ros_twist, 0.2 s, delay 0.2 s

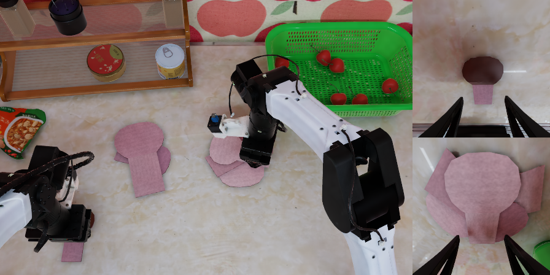R 407 -118 37, -2 -1 -100, 97 -26 -1, 75. L 215 287 42, 1 0 -100, -1 -100 0, 69. Camera 0 1 848, 48 0 -88, -1 -100 0

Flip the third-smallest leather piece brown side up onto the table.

right_twist: {linear: {x: -0.011, y: -0.006, z: -0.023}, angular: {x: 0.00, y: 0.00, z: 0.00}}
right_gripper: {position: 0.076}
left_twist: {linear: {x: 0.017, y: -0.078, z: 0.094}, angular: {x: -0.49, y: -0.45, z: 0.10}}
left_gripper: {position: 0.089}
